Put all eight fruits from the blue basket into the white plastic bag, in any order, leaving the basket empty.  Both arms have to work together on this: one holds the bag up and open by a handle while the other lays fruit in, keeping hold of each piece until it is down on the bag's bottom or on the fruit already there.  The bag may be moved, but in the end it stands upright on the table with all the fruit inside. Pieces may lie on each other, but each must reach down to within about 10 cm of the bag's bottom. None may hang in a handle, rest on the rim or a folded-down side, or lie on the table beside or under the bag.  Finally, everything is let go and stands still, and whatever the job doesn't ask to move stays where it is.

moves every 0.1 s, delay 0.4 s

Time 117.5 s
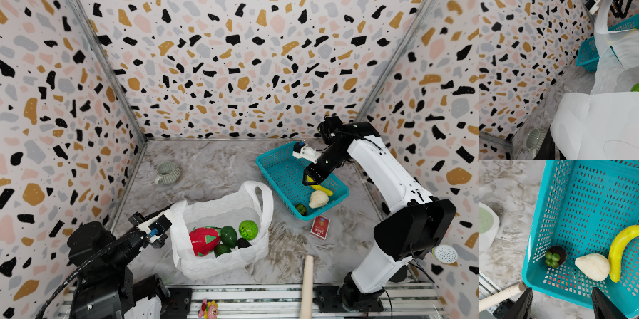C550 R569652353478597504569513571060 L460624315554517583562558447006

R499509492493492509500
R497505492495493509500
R493497492497494508500
R492494494499495508500
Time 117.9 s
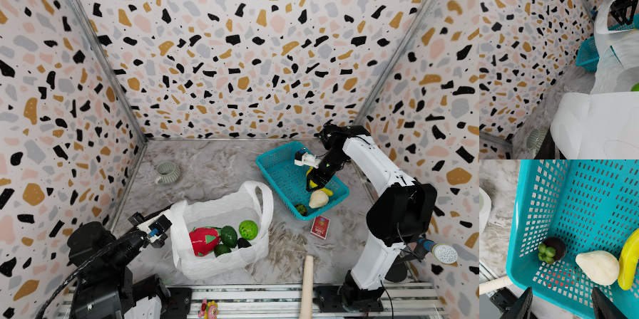C550 R575663353477597488564524573060 L460624315554517583562558447006

R491492496500496508500
R492493496500497507500
R493494496500497507500
R492495497501497507500
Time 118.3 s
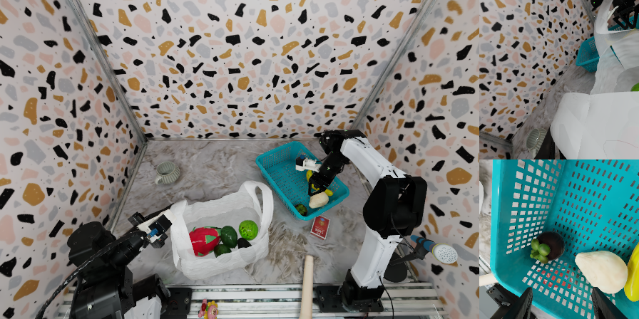C550 R577669352476595482561529573060 L460624315554517583562558447006

R492494499502497507500
R492494500502497507500
R492492500502497507500
R491490499502498507500
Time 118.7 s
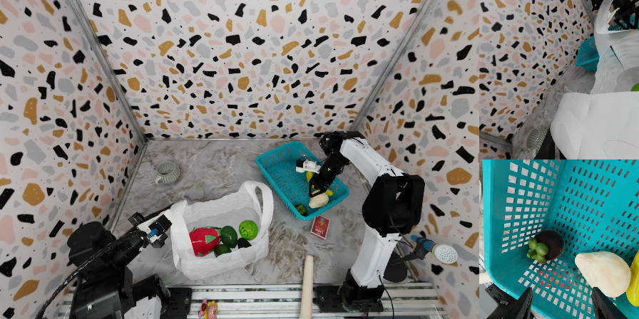C550 R578671352476595479561531573060 L460624315554517583562558447006

R490488498502498507500
R488486498502498507500
R488486498502498507500
R488486498502498507500
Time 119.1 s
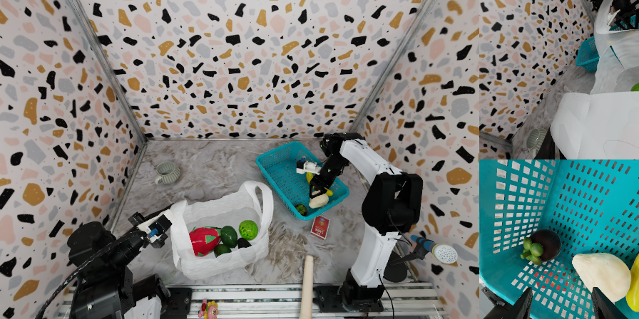C550 R580673352476595479560532573060 L460624315554517583562558447006

R488486497502498507500
R489486498502498506500
R492487498502498504500
R495488498
R498489499
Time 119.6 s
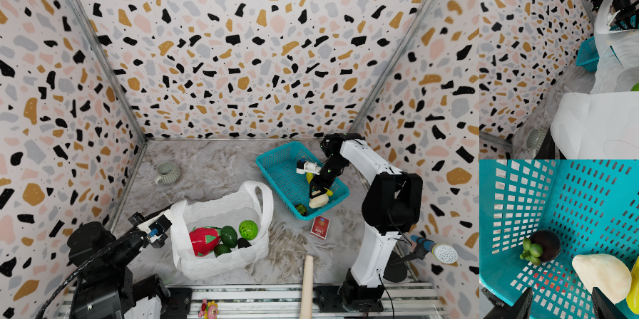C550 R579673352473594479559533573060 L460624315554517583562558447006

R499491500
R500493501
R500498501
hold
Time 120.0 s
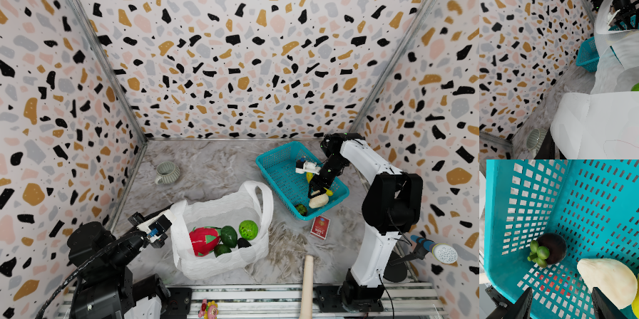C550 R577672352470593478557536574060 L460624314554517583562558447006

hold
hold
hold
hold
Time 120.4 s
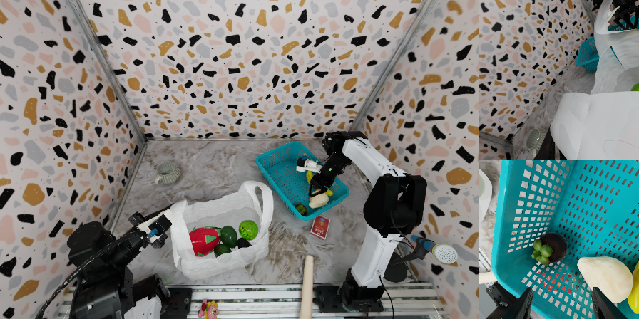C550 R577669352470593480557534575060 L460624314554517583562558447006

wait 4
R495505499498506498506
R489507498496510496506
R484512497493517493500
R482515496492521491500
R486518496491525490500
R490519497490527489500
R496518498490527489500
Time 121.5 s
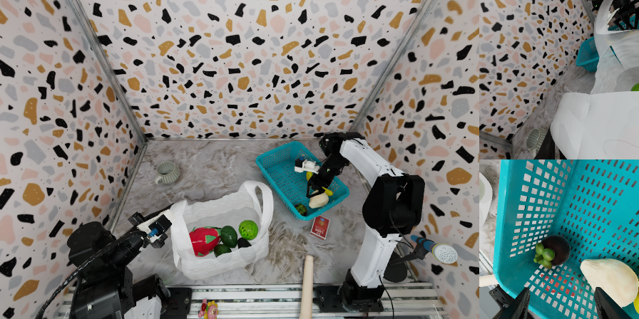C550 R574671351471593479561535571065 L460624314554517583562558447006

R499519498490527488500
R503522497488527488500
R506523496488526487500
R508524495488524487500
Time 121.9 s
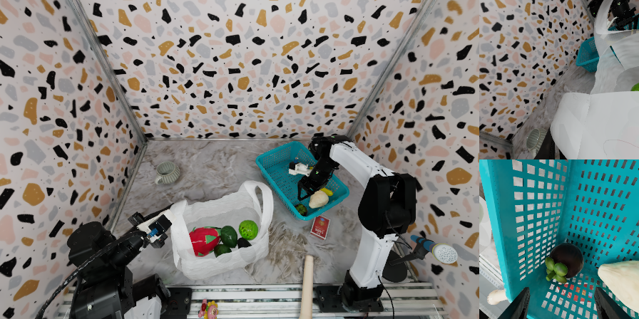C550 R569674349474594477578534553065 L460624314554517583562558447006

R509524494489522488500
R509525494490519489500
R508526494491517490500
R506528494493513492500
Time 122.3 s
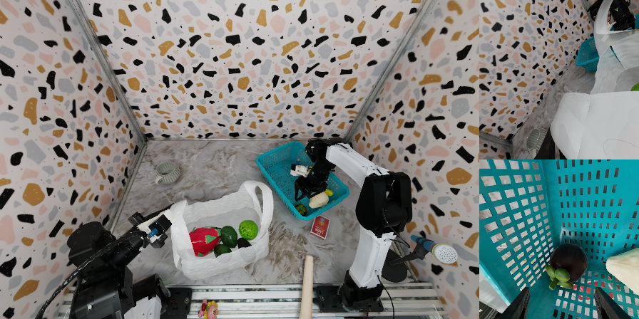C550 R569678348478594474591530530065 L460624314554517583562558447006

R504527494495509494500
R503525495496507495500
R502522497497505496500
R501520498498503497500
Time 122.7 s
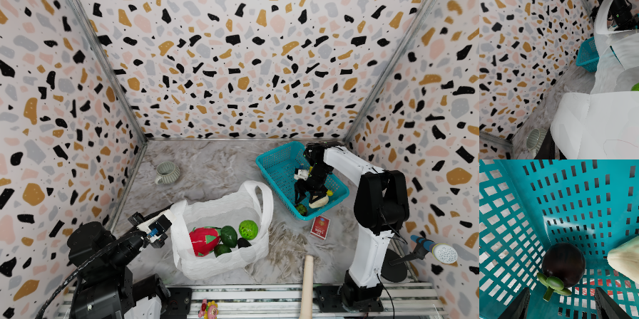C550 R571683346481593470596524513065 L460624314554517583562558447006

R501519497498502498500
R501519497498502498500
R500519497498502498500
R500518497498501498500
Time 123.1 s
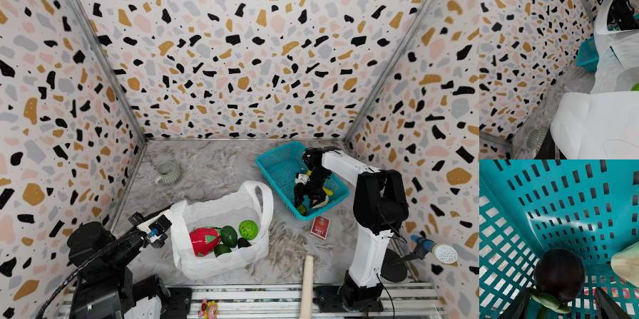C550 R571687345482593469597522508065 L460624314554517583562558447006

R501515498498501498500
R501513498497501498500
R502511498497501498500
R502510498497501498500
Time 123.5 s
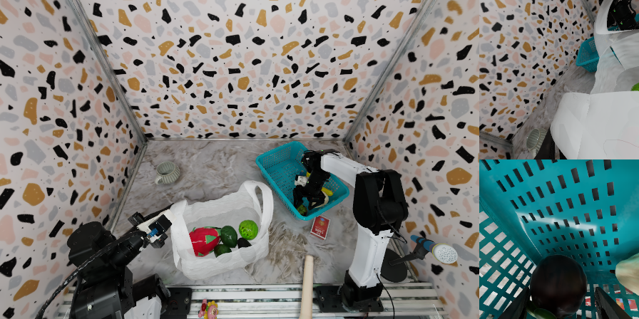C550 R570690344482593469597521507065 L460624314554517583562558447006

R502509498497501498500
R502509498497501498500
R502508498
R502505499
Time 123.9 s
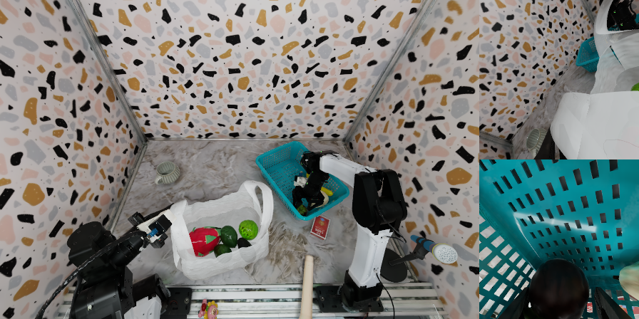C550 R570691344482593469597521507065 L460624314554517583562558447006

R502502500
R502501500
hold
hold
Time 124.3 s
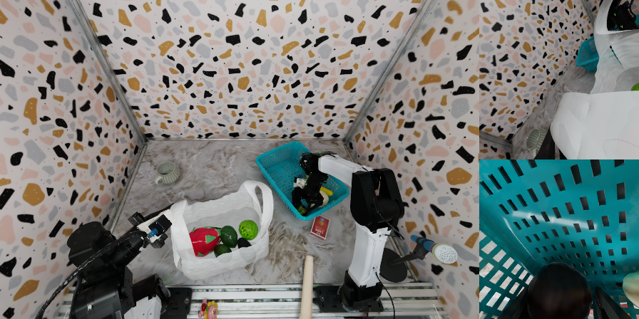C550 R570693343483593467598521506065 L460624314554517583562558447006

hold
hold
R500500500500500500492
R499500501500500501492
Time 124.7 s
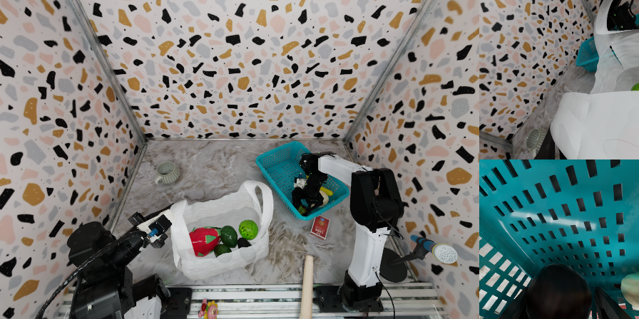C550 R571694343483593467598520506065 L460624314554517583562558447006

R499500501500500501484
R499499501500500501484
R499484506503500501484
R499468512505500502484
R494448519511500504492
R490433522516499505492
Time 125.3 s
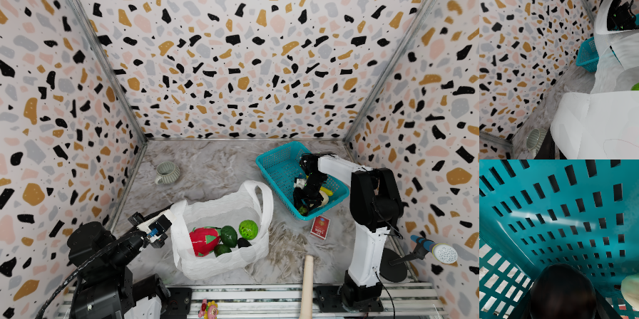C550 R571694343483593467598520506051 L460624314554517583562558447006

R485424519520499507492
R481419518523499508490
R473421515524498509490
R467424513524498509490
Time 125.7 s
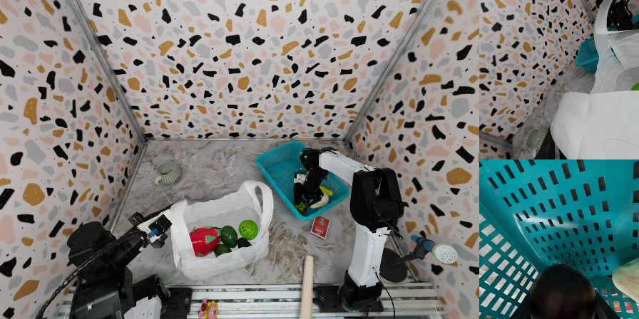C550 R570686349482595474598520508051 L460624314554517583562558447006

R462427511524498510490
R459428510525498511490
R455429508525497511490
R452428508526497512490
